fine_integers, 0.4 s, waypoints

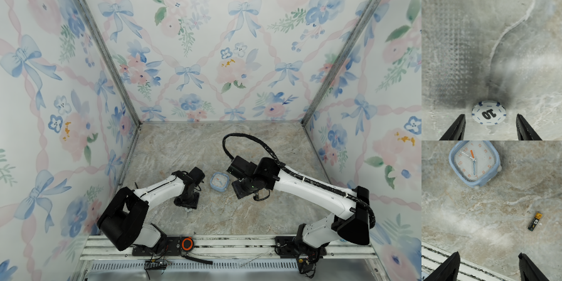R 184 -58 176, 25 10 -96, 41 -91 1, 57. L 169 182 27, -1 1 -100, -17 -98 0, 52. Camera -122 73 875, 63 0 -77, 0 -100 0
18450,-5759,17631,-29998,-6431,-4095,5687,16935,18160,2678,-31238,2733,177,5167

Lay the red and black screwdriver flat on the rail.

14778,-1479,16128,-28832,-7837,-5394,5714,16989,20355,7499,-31298,1734,202,5248
